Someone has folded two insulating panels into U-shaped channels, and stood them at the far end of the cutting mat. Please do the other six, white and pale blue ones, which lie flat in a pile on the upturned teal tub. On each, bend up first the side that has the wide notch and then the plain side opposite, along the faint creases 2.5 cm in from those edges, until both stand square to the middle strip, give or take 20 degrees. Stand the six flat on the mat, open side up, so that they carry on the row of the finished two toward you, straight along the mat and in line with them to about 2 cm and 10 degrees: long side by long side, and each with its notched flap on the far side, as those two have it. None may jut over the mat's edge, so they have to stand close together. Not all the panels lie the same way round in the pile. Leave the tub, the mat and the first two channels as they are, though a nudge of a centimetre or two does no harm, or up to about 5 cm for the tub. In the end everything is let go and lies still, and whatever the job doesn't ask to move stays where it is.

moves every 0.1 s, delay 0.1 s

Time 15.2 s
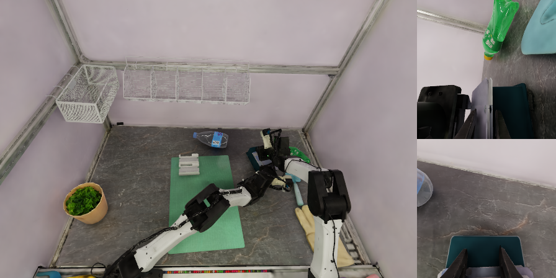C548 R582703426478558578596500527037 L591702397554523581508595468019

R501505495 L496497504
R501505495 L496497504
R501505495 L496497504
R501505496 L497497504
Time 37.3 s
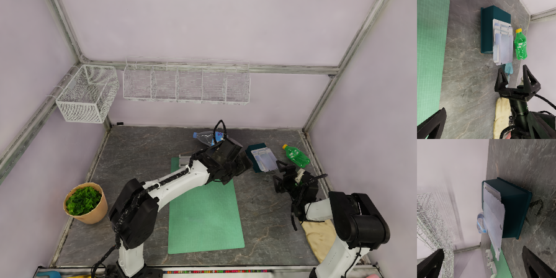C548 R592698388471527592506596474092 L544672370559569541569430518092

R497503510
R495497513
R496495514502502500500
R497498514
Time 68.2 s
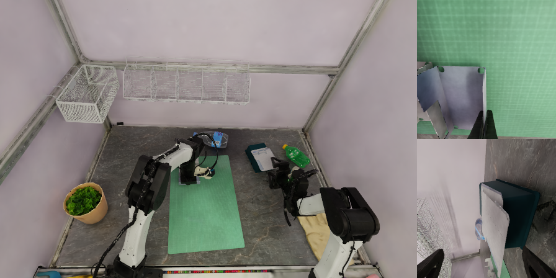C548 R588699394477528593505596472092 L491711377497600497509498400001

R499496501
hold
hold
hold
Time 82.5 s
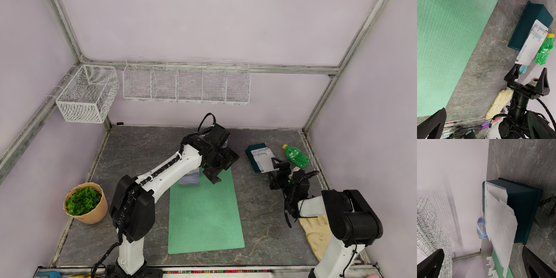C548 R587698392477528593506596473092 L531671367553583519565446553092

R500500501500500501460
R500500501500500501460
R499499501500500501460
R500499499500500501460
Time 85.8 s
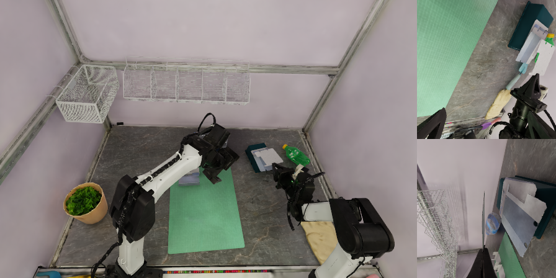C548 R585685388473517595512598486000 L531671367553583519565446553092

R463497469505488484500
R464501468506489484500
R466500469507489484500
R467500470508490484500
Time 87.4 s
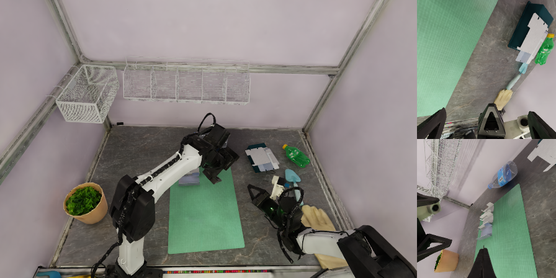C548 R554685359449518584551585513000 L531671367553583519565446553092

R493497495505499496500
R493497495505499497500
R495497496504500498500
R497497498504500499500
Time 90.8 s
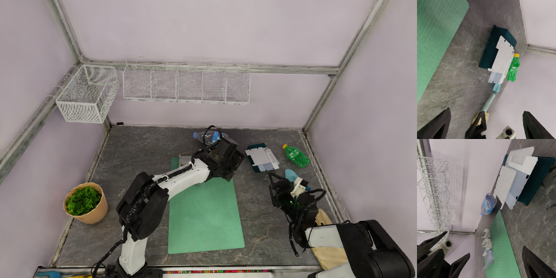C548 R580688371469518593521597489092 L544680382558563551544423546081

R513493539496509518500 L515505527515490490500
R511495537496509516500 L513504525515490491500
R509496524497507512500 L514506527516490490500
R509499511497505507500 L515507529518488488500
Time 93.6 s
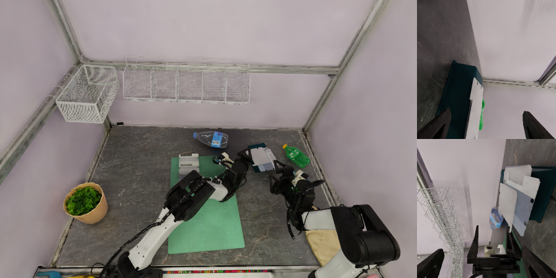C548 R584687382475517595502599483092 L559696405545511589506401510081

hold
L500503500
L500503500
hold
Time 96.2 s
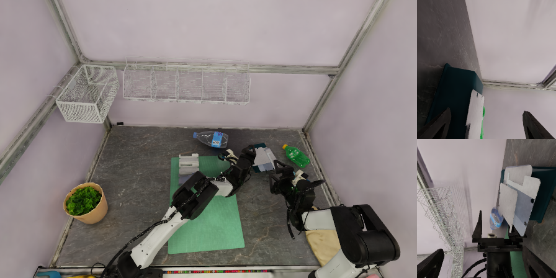C548 R584687382475517595502599483092 L565700414545511589506401509081

L498503501
hold
hold
hold
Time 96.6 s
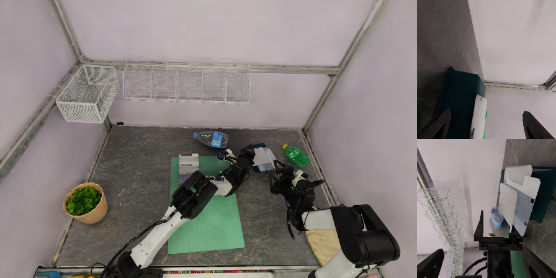C548 R584687382475517595502599483092 L564701414545512589506401510081

hold
L500499499500500500460
L500500499500500500460
L500499499500500500460
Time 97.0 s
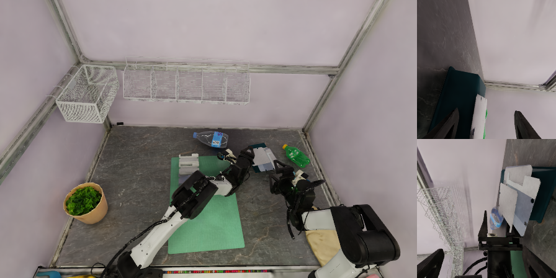C548 R584687382475517595502599483092 L564701414545512589506401510042

L500500499500500500460
L500500499500500500468
L500499499501500500492
hold
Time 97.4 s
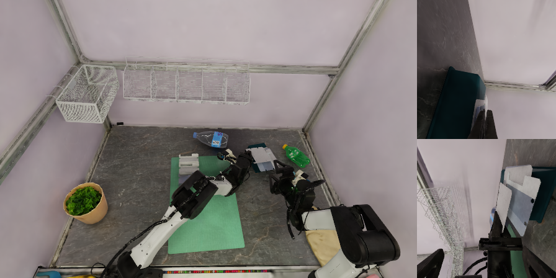C548 R584687382475517595502599483092 L564701414545512589506401510001

hold
hold
hold
L500488499
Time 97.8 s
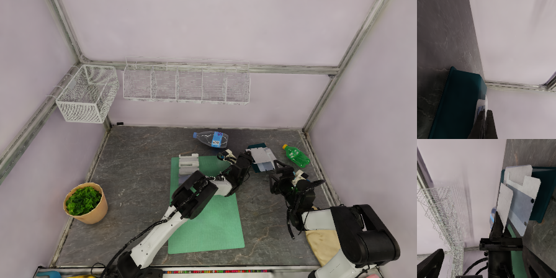C548 R584687382475517595502599483092 L564701414545512589507401511001

L500477500
L502472495
L504464491
L505464486
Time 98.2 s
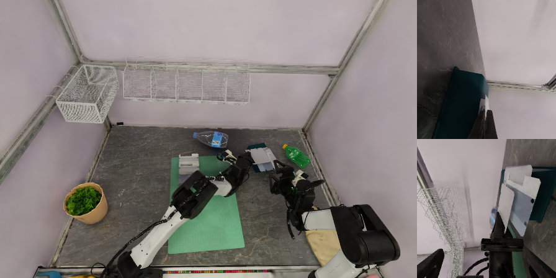C548 R584687382475517595502599483092 L563702413544514588508401512001

L507466483
L508472483
L505477488
L502477492502498498500
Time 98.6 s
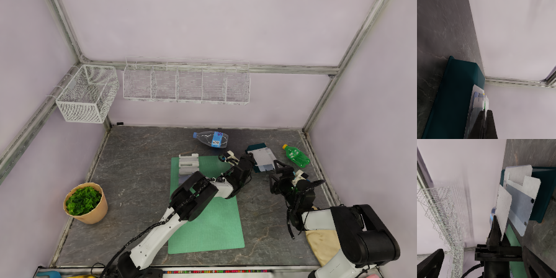C548 R584687382475517595502599483092 L566699408546515588509401512001

L500475494503498498500
L501473494503498497500
L503472492504498497500
L504471491504498496500
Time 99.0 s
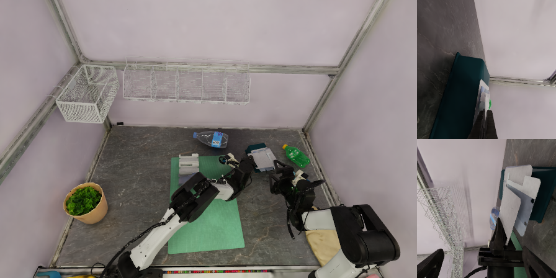C548 R584687382475517595502599483092 L566701406545516588510401513001

L504471492504498496500
L503471495504499496500
L501470499504499496500
L500470501504498496500
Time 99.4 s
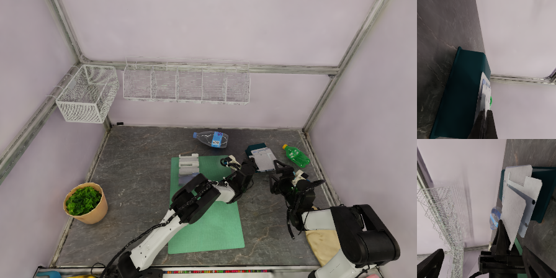C548 R584687382475517595502599483092 L567701403545516588511401513001

L500470501504498496500
L500470501504498496500
L501473501503499496500
L501482500502500497500
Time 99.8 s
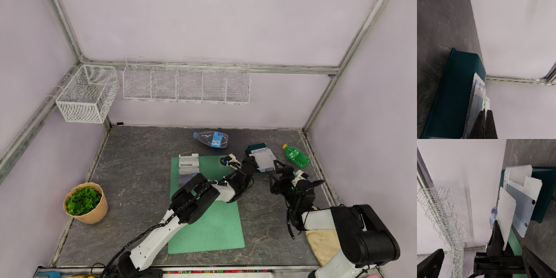C548 R584687382475517595502599483092 L567695404544513589508401511001

L501494499
L501503499
L501506499
L500506499
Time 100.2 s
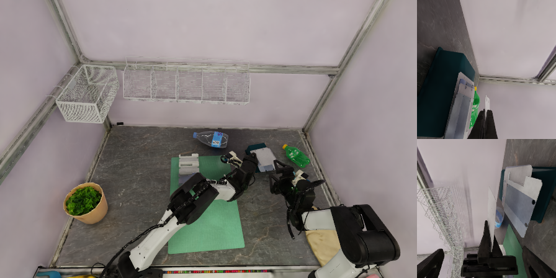C548 R584687382475517595502599483092 L567692404544511589506401509001

L500505500
L500505500
L500505500
L500505500
L500505500
L500505500
L500505500
L500505500
L500505500
L500505500
L500505500
L500505500
L500504500
L499504500
R498510503504502501480 L499504500
R497519506507503502480 L500504500
R497519505507503502489 L500504500
R495503510508502503500 L499504500
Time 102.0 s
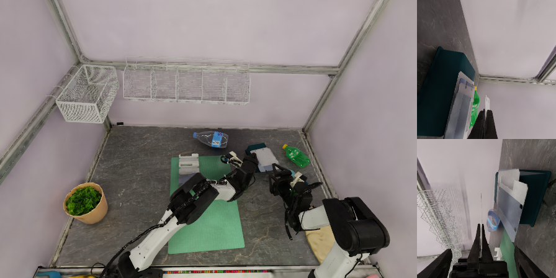C548 R585697383478519596503598481073 L567692404544511589506401509001

R492483515510500503500 L500504500
R491480518509500503500 L500504500
R492485516506499502500 L500503500
R492490513503499502500 L500503500
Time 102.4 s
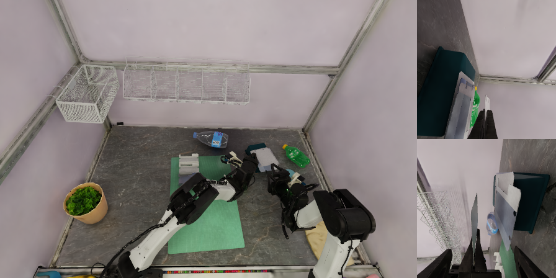C548 R584695387478512597502599488073 L567692404544511589506401510001

R492492512
R492493513
R491496513
R491500512
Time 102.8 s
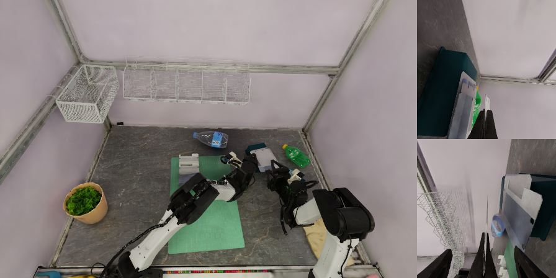C548 R584692390478508597501600492073 L567693404544512589506401510001

R492502509
R493502506
R493502504
R493502504
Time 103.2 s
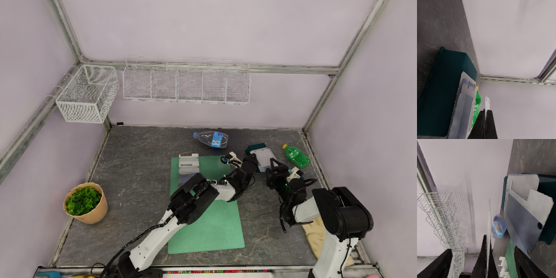C548 R583692391478509597501600491073 L567693404544512589506401510001

R493501504
R494500504
R495500503499499501460
R497501502499500501460
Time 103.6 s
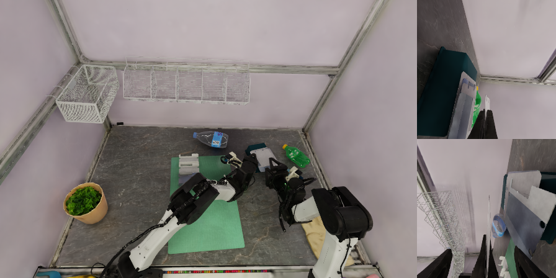C548 R582692392477509597501600491054 L567693404544512589506401510001

R499501501499500500460
R500501500500500500466
R500500500500500500476
R500498500
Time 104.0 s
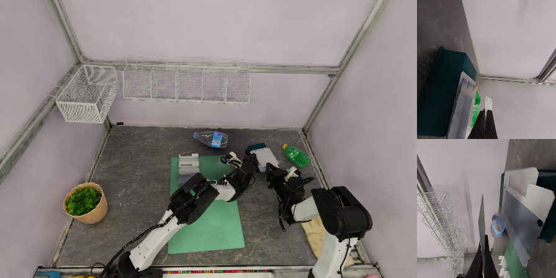C548 R582693392477511597500599488001 L567693404544512589506401510001

R500496500
R500496500
R500496500
R500496500
R500496500
R500496500
R500496500
R500496500
R500496500
R500496500
R500496500
R500496500
R500496500
R500496500
R500497500
R500497500
R500497500
R500498500
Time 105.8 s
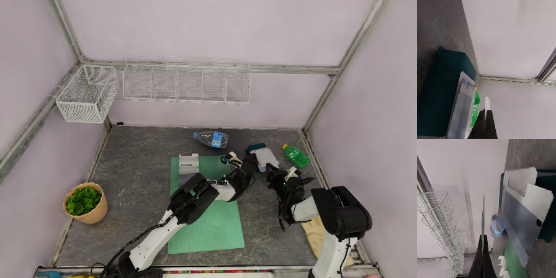C548 R582693392478511597500599489001 L567693404544511589506401509001

R500498500
R500498500
R500498500
R500498500
R500498500
R500498500
hold
L499501500500500501540
L499499500500500501540
L498497498500499499540
R500507499497500499500 L497493495500499496531
R500509499496500499500 L489488484501499495523
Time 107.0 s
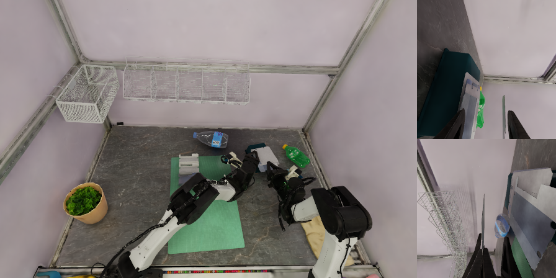C548 R582690392477506597500600493001 L567695403544514589511401510062

R500509500496500499500 L481483473501499495509
R500508500496500499500 L480471472503499493500
R502502500 L485454478501503496523
R502502500 L489439486499506498523
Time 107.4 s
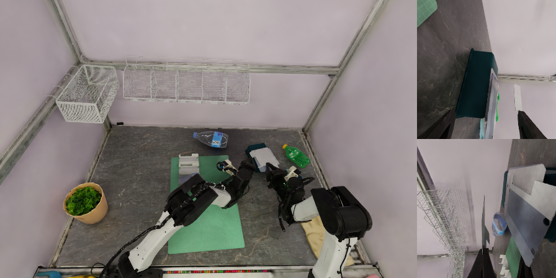C548 R581692392476509597500600491000 L560701394544523587519403516081

R502501501 L487434489496508502512
R502502500 L486439487493510505500
R493500490501498495500 L481456486489511508500
R483498480502494491500 L479473484486512511500
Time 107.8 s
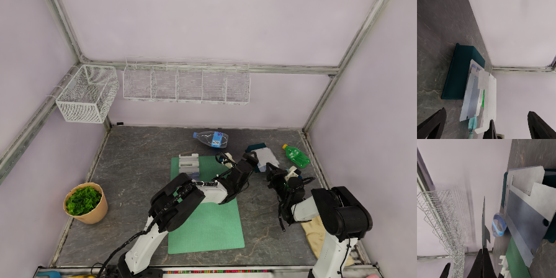C548 R581692392477509597501600491000 L558683390551530581527405518092

R476496470504491487500 L478482481484513511500
R471495466505489485500 L478482478483513510500
R470495466505489483500 L478477477483512508500
R470495466506488483500 L479470478484512506500
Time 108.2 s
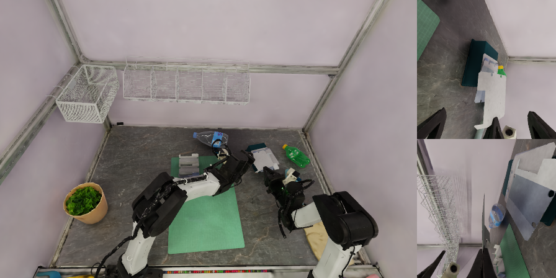C548 R574690383470510595515599494001 L550683384553552567545416530092

R470495466506488483500 L479467478484511504500
R471500466505488482500 L478470477484510503500
R471502466504488482500 L476474475482510503500
R471504465503489482500 L475477473481509503500
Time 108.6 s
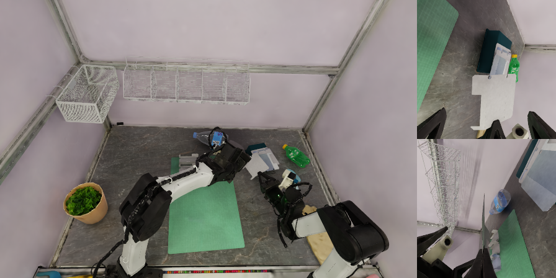C548 R565685373461508592530595505001 L544678379555567550556426538092

R474506467502490482500 L476479474482508502500
R478509471501492484500 L479479476484506501500
R484511477500494485500 L482480478486504500500
R491515485498496489500 L488480485491502498500
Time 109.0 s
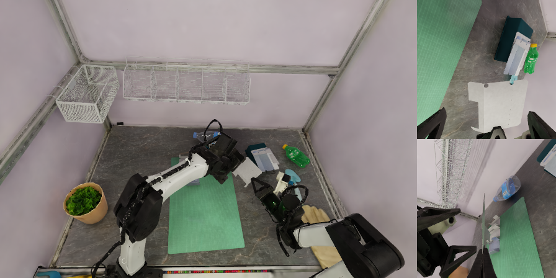C548 R557682364452508588542590514001 L537676373553578533564438545092

R493515487497497490500 L489481488492501497500
R494515487497497492500 L490480490494500497500
R492513486498496492500 L491478493495499496500
R493512487498497493500 L493477495496499496500
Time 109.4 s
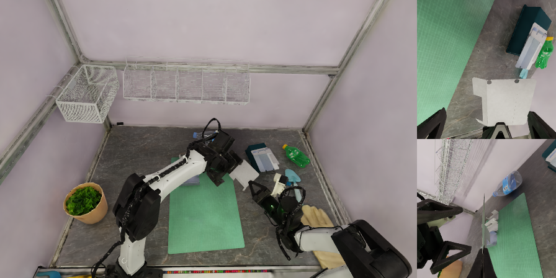C548 R555682362450511586548586517001 L534677369551582524567444548092

R493512488498497493500 L493478495496499496500
R494512488497497494500 L493478496497498496500
R494512489497497494500 L493481496496498496500
R495513490497498494500 L494482497497498497500
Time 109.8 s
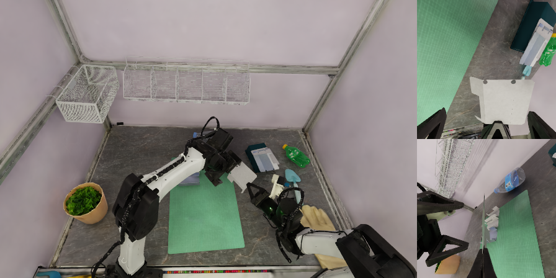C548 R553681359449512585551584519001 L532676367551584519568447550092

R496514491497498495500 L496481499498498496500
R499514494497499496500 L498482501500497496500
R500513495497499497500 L498485501500497496500
R500512495497499498500 L499485502500497496500
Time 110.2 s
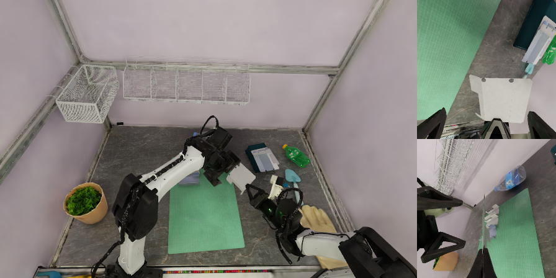C548 R552681358448513585553583520001 L532675366551585517569448551092

R500512495497499498500 L499485502501497495500
R500510496497499499500 L499485503501497496500
R499507498 L500487502501497496500
R498505499 L501490502501497497500
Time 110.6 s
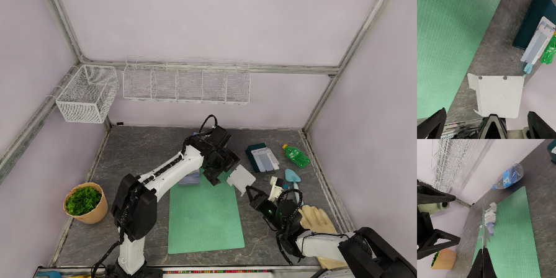C548 R553683357448515584554582518001 L531672367552583518567447551092

R498504499 L501494501
R499504499 L501497501
R499503500 L501499502
L501500502
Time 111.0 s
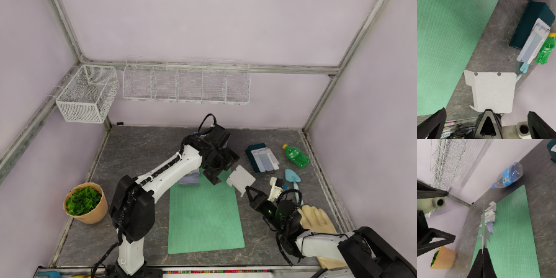C548 R552684357448516584554582518001 L531671367553583519566446553092

hold
hold
R500498500
hold
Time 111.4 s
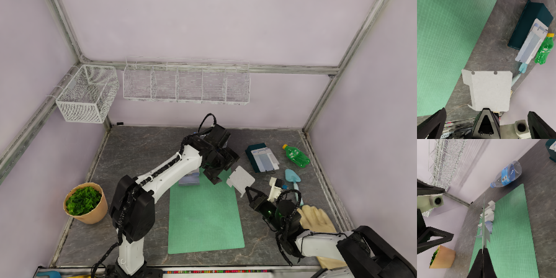C548 R552685357448516584554582517001 L531671367553582520565445553092

R500498500
hold
R500498500
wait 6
R500498500507499491500 L498504498504499494500
R500498500513497482500 L495506496508498488500
R500498500512497483500 L496504496507498489500
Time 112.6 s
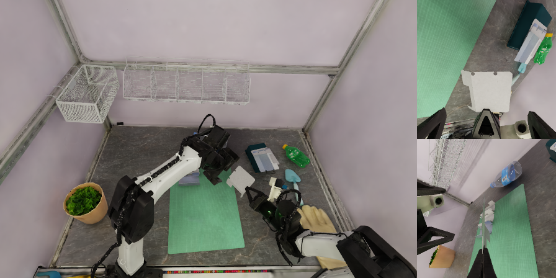C548 R552685357448516584558579520001 L529674365555581521564443552092

R500499500514497481500 L502496502510498486500
R500498500514497480500 L507492507512499484500
R500498500515497479500 L504499502511499485500
R500499500511497484500 L503498502510499484500
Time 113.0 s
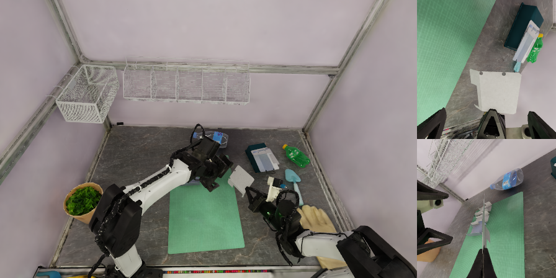C548 R553684357448516584570565531001 L527676363563573529555433549092

R500499500507498490500 L505494504511499483500
R500499500504499494500 L504493504512499483500
R500498500503500497500 L505491505510499486500
R500498500502500498500 L507489506508500490500
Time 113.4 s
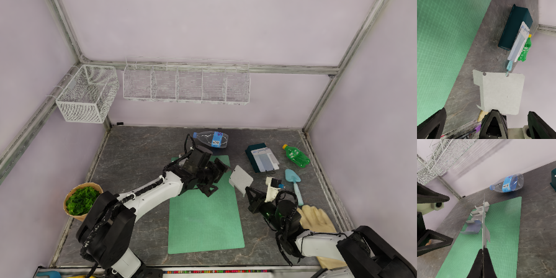C548 R553684358448516584574558535001 L526679362570562535546423545092

L508487507506501493500
L506490505504501495500
L504494502502501497500
L504496501502501497500
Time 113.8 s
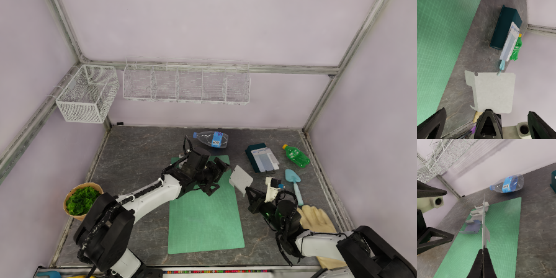C548 R553684358448516584574556536001 L527676364573558538542420542092

L503497501
hold
hold
L500502499
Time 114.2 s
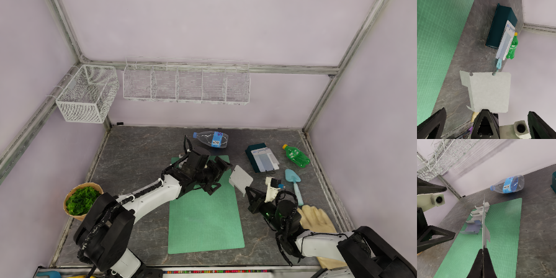C548 R552684357448515584574556536001 L528675364574555538540418540092

L499502499
L499502499
hold
hold
